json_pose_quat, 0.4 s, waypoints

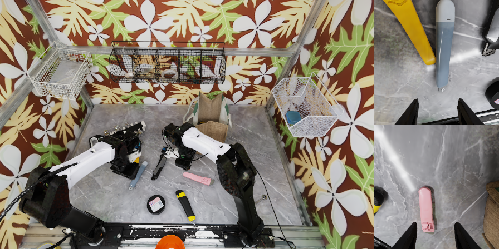R 286 -58 83, 0 -11 -99, 94 -33 3, 46. L 230 206 80, -2 1 -100, -36 -93 0, 48. Camera -120 -56 886, 63 0 -78, 1 -100 0
{"right": {"position": [0.286, -0.058, 0.083], "rotation": [0.043, 0.814, 0.578, -0.032], "gripper": 0.046}, "left": {"position": [0.230, 0.206, 0.080], "rotation": [0.003, -0.983, 0.181, 0.011], "gripper": 0.048}}

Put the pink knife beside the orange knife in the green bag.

{"right": {"position": [0.271, -0.057, 0.054], "rotation": [0.084, 0.802, 0.580, -0.113]}}
